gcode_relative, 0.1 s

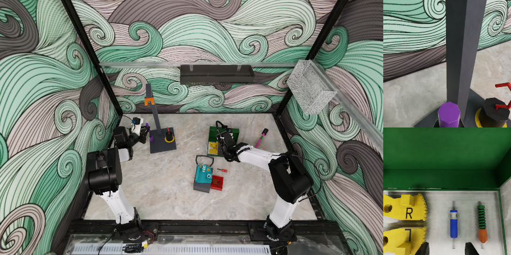R 406 -141 66, 63 -8 -77, -12 -99 0, 33. L 489 309 146, 86 -47 -21, -48 -88 0, 13. Camera -123 49 879, 64 1 -77, 0 -100 0

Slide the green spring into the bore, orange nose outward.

T1 G91 G1 X0.0 Y0.0 Z0.0 A0.0 B0.0 C0.0 S32.9
T2 G91 G1 X-0.1 Y0.8 Z2.1 A0.0 B0.0 C0.0 S0.0
